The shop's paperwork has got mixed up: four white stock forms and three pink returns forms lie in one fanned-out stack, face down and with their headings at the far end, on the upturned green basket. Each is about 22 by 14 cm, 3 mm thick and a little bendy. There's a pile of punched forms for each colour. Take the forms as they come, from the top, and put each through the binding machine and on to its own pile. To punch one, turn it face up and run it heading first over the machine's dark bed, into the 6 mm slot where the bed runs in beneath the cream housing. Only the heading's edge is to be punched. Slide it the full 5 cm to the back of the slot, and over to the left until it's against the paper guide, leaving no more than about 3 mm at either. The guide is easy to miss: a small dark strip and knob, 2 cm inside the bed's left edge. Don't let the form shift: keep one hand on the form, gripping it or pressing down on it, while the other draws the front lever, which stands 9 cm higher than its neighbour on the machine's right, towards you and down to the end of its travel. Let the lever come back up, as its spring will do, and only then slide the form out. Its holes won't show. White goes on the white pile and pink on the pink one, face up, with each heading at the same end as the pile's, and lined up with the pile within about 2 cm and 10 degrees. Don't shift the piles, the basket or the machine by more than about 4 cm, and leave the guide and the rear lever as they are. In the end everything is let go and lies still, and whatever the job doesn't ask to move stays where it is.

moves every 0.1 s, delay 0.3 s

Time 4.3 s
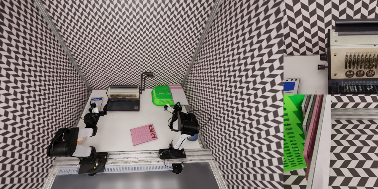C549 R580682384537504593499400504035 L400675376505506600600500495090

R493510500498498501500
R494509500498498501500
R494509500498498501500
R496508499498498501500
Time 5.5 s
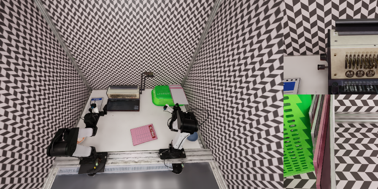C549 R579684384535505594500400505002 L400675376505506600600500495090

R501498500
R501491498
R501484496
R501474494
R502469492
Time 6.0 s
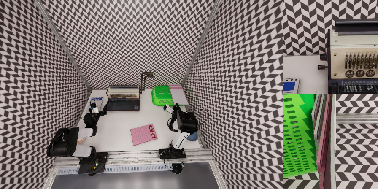C549 R578684384534505594500400505002 L400675376505506600600500495090

R502478493
R502488495495501500499
R503500498494501500499
R503502500495501500499
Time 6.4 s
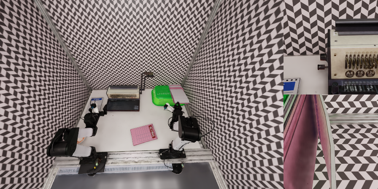C549 R578675383534501594500400501002 L400675376505506600600500495090

R504500501
R504495501
R504492501
R503491502
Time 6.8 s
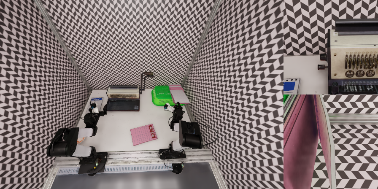C549 R577675381533506594501400506002 L400675376505506600600500495090

R503491502
R502492502
R501495501
R501498500
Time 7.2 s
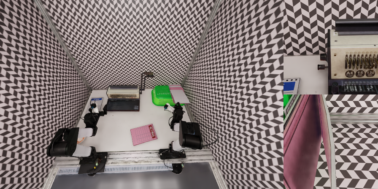C549 R578675381534507594501400507002 L400675376505506600600500495090

hold
hold
hold
hold
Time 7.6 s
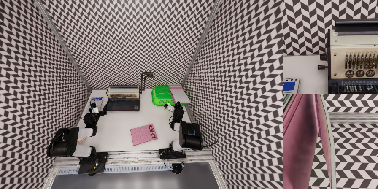C549 R578673382534506594500400506002 L400675376505506600600500495090

R497495499501500502499 L504498498499500497460
R494491497501500504499 L507496496499499494460
R486477492503499509499 L517490490497498484460
R479466489505498514499 L527483484496498475479
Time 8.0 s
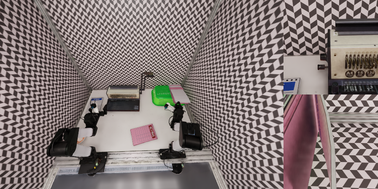C549 R578673382534506594500400506002 L400676376505507600600499495072

R469462485505497524499 L537479478493496464489
R465467484504496531499 L540482474489494456500
R462485484501495540499 L542486473484492451500
R462502485498495547499 L539486475482490448500
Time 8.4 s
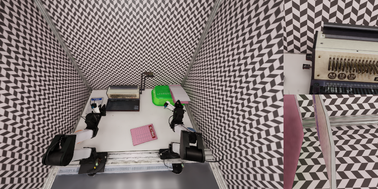C549 R572659378530498595508400496002 L410669372508505600598480493032

R460516486496495553499 L536486474481488448500
R459518486498495557499 L535487474481487448500
R459514485500496559499 L535486473481487448500
R459509485501497560499 L534483473483486448500
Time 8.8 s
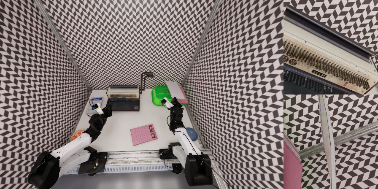C549 R559648374521500598541409491002 L428660364514511598580440495032

R457506486501499561499 L529483475485486452500
R455504487500500561499 L526486478486487457500
R453507488497501562499 L515491485489488467500
R451510489494502562499 L508492490492489475500
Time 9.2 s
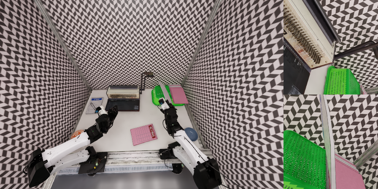C549 R542651369508508599582443498002 L445653355519520596539409511032

R449512490492503561499 L499495495495491485500
R448513490491503561499 L496496498497494492500
R448512491490504561499 L495495500499496496500
R447511491490504561499 L496494500500497498500
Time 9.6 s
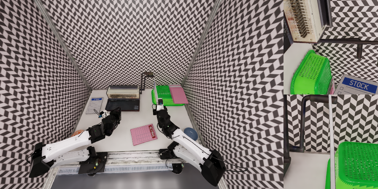C549 R523652365495512599600498506002 L453650349519524595507403523032

R443509492489505561499 L497493500
R439508492487505562499 L497493500
R435507493485506562499 L498494500
R432508494482506561499 L499496500
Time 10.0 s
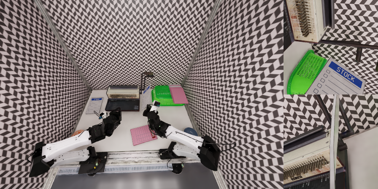C549 R503656361484518597586551505002 L452651349517526595502403526031

R436509495482506556499 L500498500
R441510495482506551499
R458510495485505539499
R470510496488504530499
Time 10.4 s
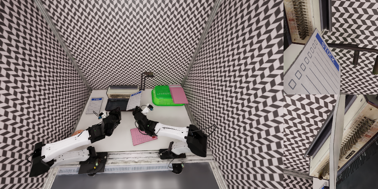C549 R480658359474522594545589492002 L451649349515525596501403525031

R485509497493503518499
R491508497496502510499
R494508497497501505499
R495507497
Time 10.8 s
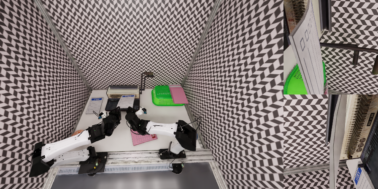C549 R467659358468523592505597478002 L451649349515525596501403525031

R495508497
R495508497
R496507498
R499504499
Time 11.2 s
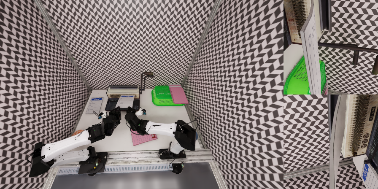C549 R466659358468523592500597476002 L451649349515525596501403525031

hold
hold
hold
hold
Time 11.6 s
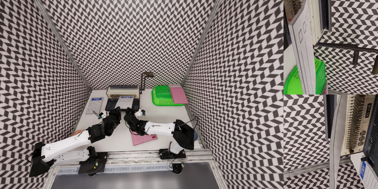C549 R465661357467524591500597475002 L451649349515525596501403525031

hold
hold
hold
hold
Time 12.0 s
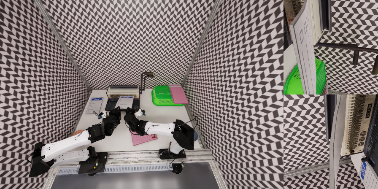C549 R465661357468524592500597475002 L451649349515525596501403525031

hold
hold
hold
L500503500500500500505
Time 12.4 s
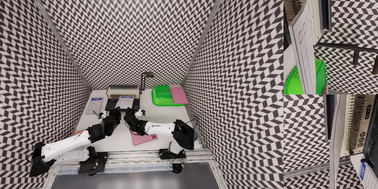C549 R465661357468524592501597475002 L451649349515525596501403525031

L499507501500500500505
L499516505
L499526509
L502533516
L503532523
L506522527
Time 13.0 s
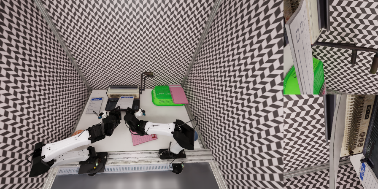C549 R465661357468524592501597475002 L452650350516524596500403524035

L509515527
L509509523501502498500
L507504518501502498500
L505498512502502497500
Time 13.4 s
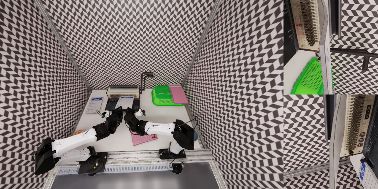C549 R465661357468524592501597475002 L453659357514526596502403526035

L503495507502501497500
L501496504
L500498503
L499499503500500499465
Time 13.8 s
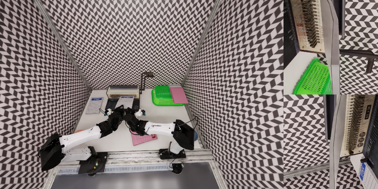C549 R465661357468524592501597475002 L455661362515526595502403526035

L499500503500500499465
L499500503500500500486
R500504499 L499500502
R499504499 L499500502
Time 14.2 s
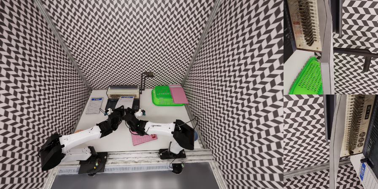C549 R465661357469524592500597475002 L455661362516525595501403525009

R499504499 L499500502
R499504499 L498500501
R499504499 L498500501
R499504499500498498529 L498500501
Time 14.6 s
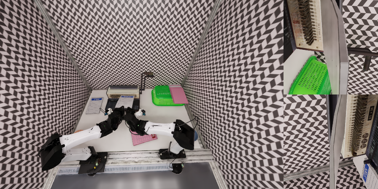C549 R465660358469523592499597476002 L455661362516525595501403525002

R499503499500499498529 L498500501
R500503499500500499520
R501503500 L502500498
R502502501 L503500497
